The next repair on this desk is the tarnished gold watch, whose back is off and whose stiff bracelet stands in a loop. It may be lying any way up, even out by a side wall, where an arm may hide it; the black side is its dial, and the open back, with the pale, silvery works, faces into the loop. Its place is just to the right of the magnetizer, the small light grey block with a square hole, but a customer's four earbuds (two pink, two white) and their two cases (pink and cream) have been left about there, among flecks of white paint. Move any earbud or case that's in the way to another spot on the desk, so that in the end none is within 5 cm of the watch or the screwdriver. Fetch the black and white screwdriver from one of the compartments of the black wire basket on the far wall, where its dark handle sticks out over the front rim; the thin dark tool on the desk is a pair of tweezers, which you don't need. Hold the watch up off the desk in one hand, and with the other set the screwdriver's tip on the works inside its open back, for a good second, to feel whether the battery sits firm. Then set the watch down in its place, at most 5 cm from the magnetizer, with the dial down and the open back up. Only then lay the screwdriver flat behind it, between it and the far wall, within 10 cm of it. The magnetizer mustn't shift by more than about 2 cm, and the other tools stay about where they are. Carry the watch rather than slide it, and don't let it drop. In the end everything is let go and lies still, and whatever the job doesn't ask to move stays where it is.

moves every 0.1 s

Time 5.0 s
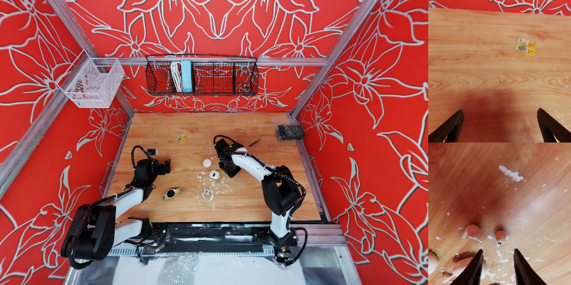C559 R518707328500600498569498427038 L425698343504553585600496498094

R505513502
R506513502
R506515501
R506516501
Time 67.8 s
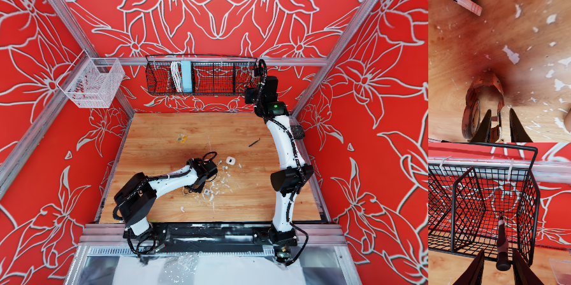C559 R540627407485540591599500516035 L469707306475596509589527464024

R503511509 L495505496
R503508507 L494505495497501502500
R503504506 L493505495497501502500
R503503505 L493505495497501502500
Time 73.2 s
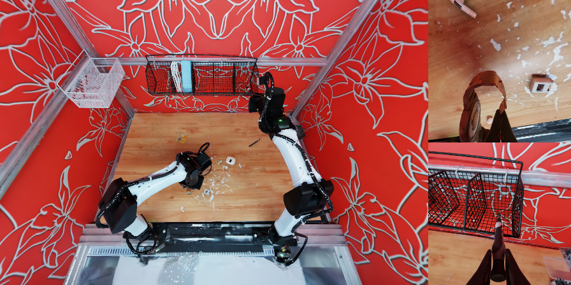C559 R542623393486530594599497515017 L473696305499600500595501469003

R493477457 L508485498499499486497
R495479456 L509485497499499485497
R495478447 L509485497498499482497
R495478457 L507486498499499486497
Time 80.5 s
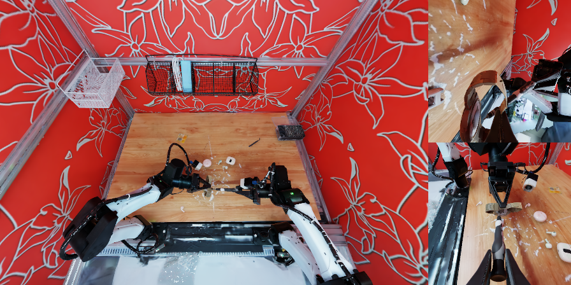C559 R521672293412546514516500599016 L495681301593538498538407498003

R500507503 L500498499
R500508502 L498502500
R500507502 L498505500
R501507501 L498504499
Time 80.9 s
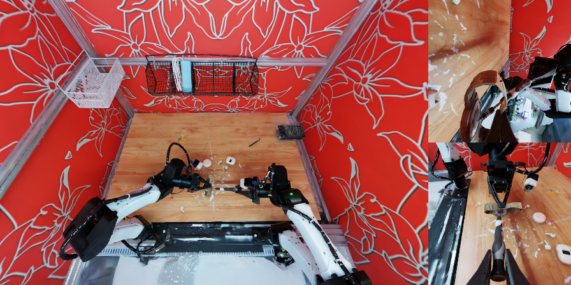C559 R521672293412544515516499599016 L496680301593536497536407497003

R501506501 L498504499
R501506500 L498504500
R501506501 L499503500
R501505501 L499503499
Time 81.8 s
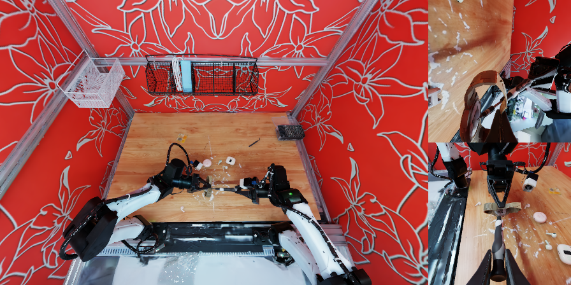C559 R520673293412545515516500599016 L495681300593537497537407498003

R501503500
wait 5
L501498501
hold
hold
hold
R505497499
R510494498
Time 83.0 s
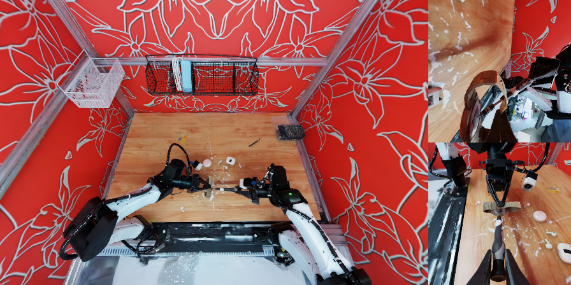C559 R521674293412546515517500599016 L495681300593538497538407498003

R516489497
R519484496
R526479496502497502490
R531473496503496503490
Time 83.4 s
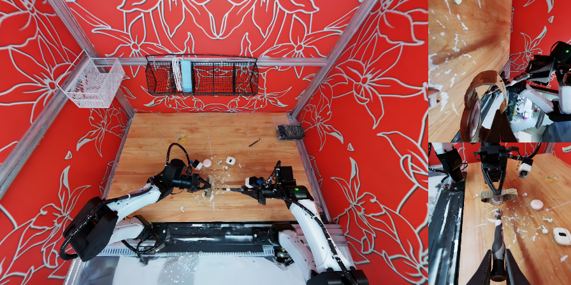C559 R530674294416552516522504598016 L496681301593536498536407496003

R527471509506496505490 L509510494500499504498
R517471520508496508490 L518519489501499507498
R508474524509496509490 L521524488501498508498
R506475533509499509490 L521530491501495510498
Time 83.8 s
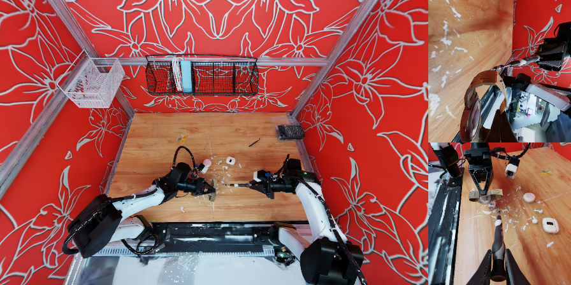C559 R538673300417554515521505598016 L502684295592539494539408493003

R507475541509501509490 L520531495502493511498
R506475543509503509490 L519530497503492511498
R504476533510502509490 L513531500502492509498
R500476521510502509490 L508528506502492506497
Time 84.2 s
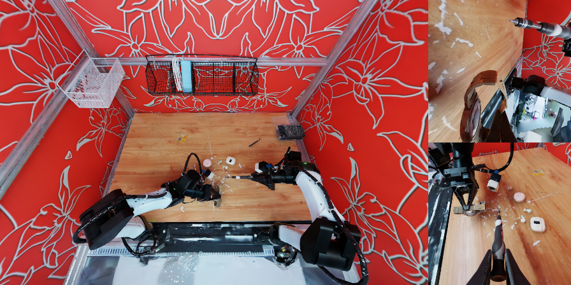C559 R540673308417554516522505597016 L508692291588547495546412491003

R498475513509501509490 L503521510502493504498
R497475512508501509490 L499519509501494503498
R497475511508501509490 L497518506500495503498
R497475511508501509490 L496519504500495503498
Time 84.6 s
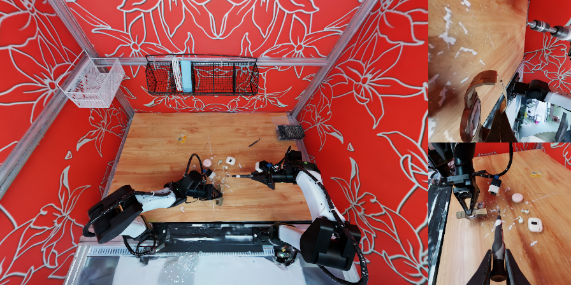C559 R540672310417553518522502597016 L510695293589547498546412491003

R497477509507501509490 L494521502499496504498
R496483505505500508490 L493521501499496504498
R496488502503500506490 L493520501498496504498
R497492500502499504490 L493518500498496504498
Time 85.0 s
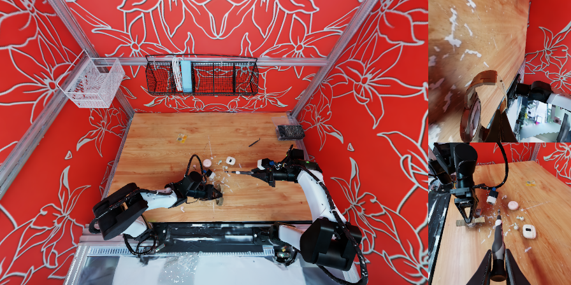C559 R540668312414547520523500597016 L510697294589546499546412491003

R498495500 L493516501498496504498
R499497500 L493514500498496504498
L493514500498496505498
L492515500498496505520
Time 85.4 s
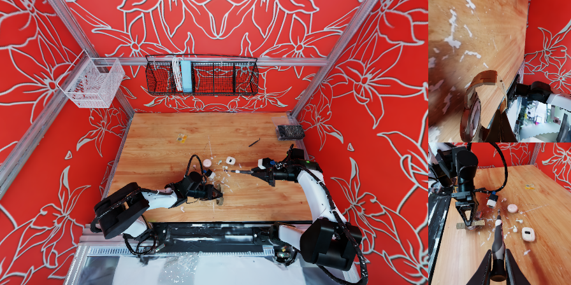C559 R539667312413545521523499597016 L510697294589546500545411491005

L492515500498496505520
L493513500498497505515
L496509500499498503500
L497505500
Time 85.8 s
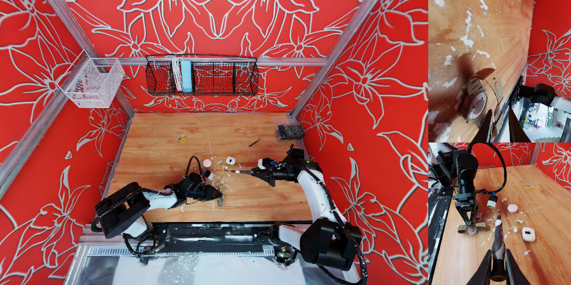C559 R539667312413545520523499597016 L508700294588548502548413493022

L497505499
L495504499
L493503499
L494502499
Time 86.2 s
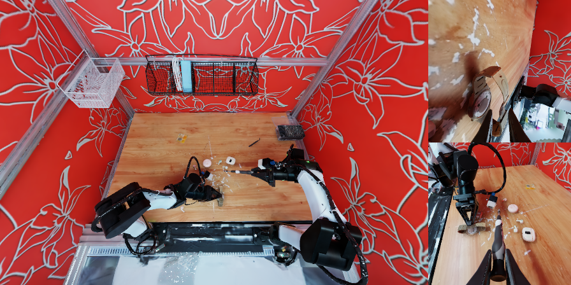C559 R539666312413545520522499597016 L507701293587549502549413493022

L493501499
L492499501
L493498501
L495496500
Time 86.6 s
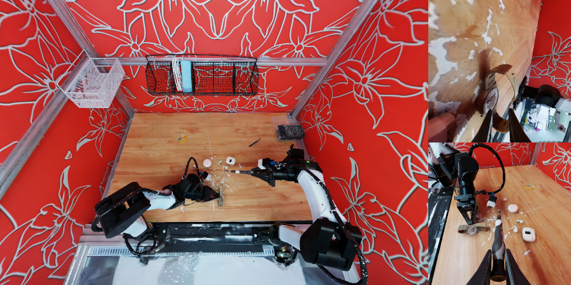C559 R539666312413545520522499597016 L505703293586551502551414495022

L498494499501502498500
L499493499501502498500
L499493500501502498500
L499493500501502498500
L499494499
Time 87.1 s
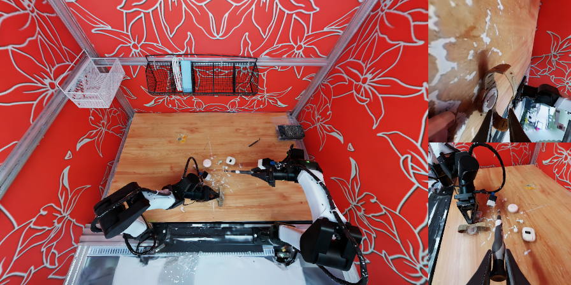C559 R539667312413545520522499597016 L505702294587550502550414494022

L500495499
L500499498
L499501499
hold
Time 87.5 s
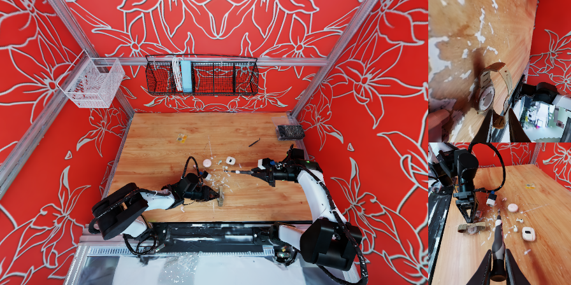C559 R539667312413546520522499597016 L505701293587549501549413493022

hold
hold
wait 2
L493500501
L486500501
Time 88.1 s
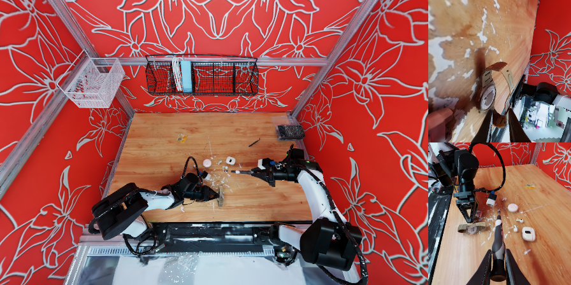C559 R539667312413546520522499597016 L504701293587549501549413494022

L480498501
L479495499
R490511501499498500490 L480485498
R479522502499496500490 L481477497
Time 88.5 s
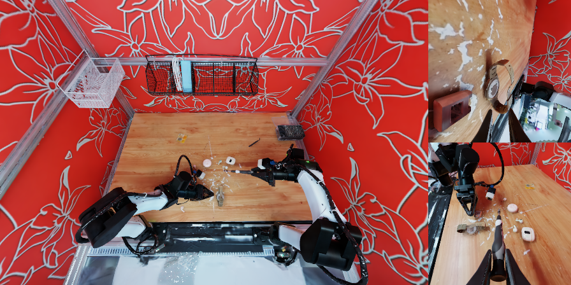C559 R538667312413546520521498598016 L497698295587548504549413494022

R472531502499495500490 L483473496
R469537502498496499490 L489484495498503502500
R470537506499497499490 L495496495497503503500
R471535509500497499490 L500502496497502503500
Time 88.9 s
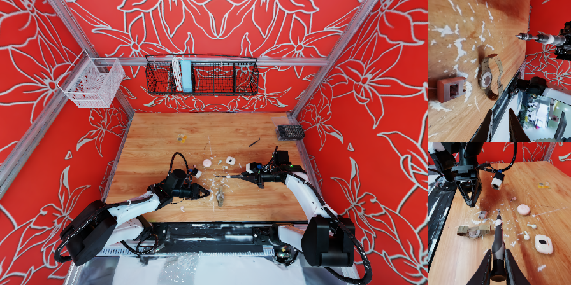C559 R528677310412547511513500599016 L493692294587549502549413493022

R475538510500498499490 L501501499
R478540510500499499490 L503498501
R484533509 L503497502
R491532507 L504496502
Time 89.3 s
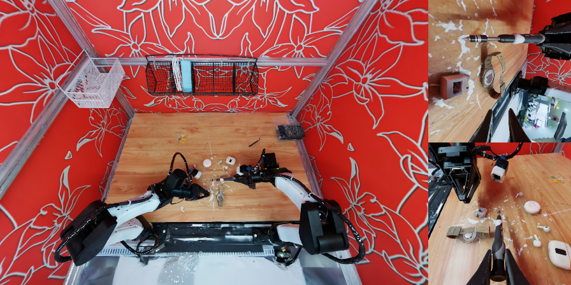C559 R522688311413548508510502599016 L493693293587550502550414494022

R498532506503501500490 L503498501
R502533503
R504532501
R504528501
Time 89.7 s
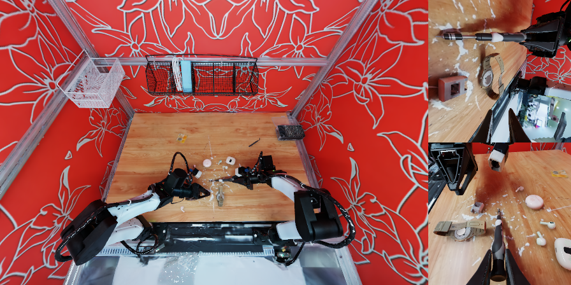C559 R521696312412546507509502600016 L493692294587550501550413494022

R506529499
R507528498
R508529496499502496490
R508530496498503494490
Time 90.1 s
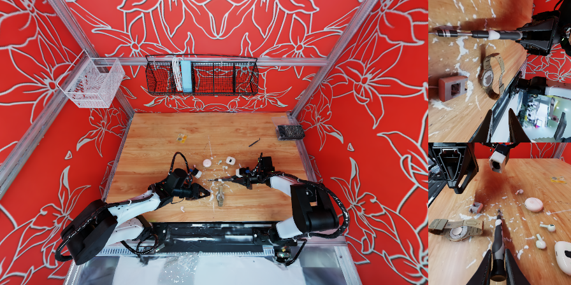C559 R520698313409541507507499600016 L493693294587550501550414494022

R509532495497503493490
R509532495497503492490
R509533495497504491490
R509534494496504491490
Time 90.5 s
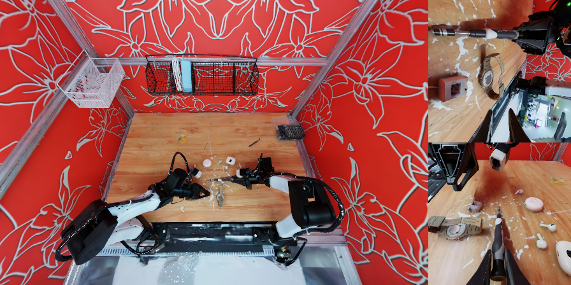C559 R520700313408539507507497600016 L493693294587550501550414494022

R509535494496504490490
R509532494495504490490
R509529494495504490490
R509527493495504490490
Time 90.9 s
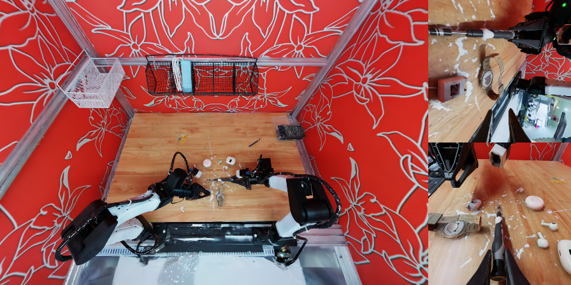C559 R520702313408538507507497600016 L493692294587550502550413494022

R509527493495504490490
R509527493495504490490
R509527493495504490490
R509525494495504490490
R508522495495504490490
